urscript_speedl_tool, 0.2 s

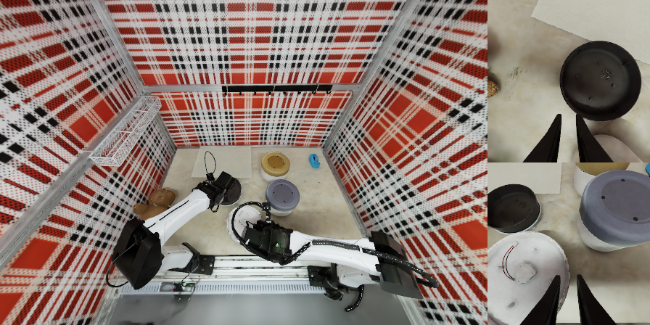R 84 674 212, 0 73 68, 100 0 0, 24. L -144 686 340, -18 88 43, 93 1 37, 22. Camera 796, 0 77 64, 100 1 0

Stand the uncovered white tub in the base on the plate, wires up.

speedl(in_tool([0.004, -0.006, -0.005, 0.06, -0.09, -0.06]), a=5) # right
rq_move(190) # right
speedl(in_tool([-0.232, 0.054, -0.149, -0.26, -0.57, 0.72]), a=5) # left
rq_move(189) # left
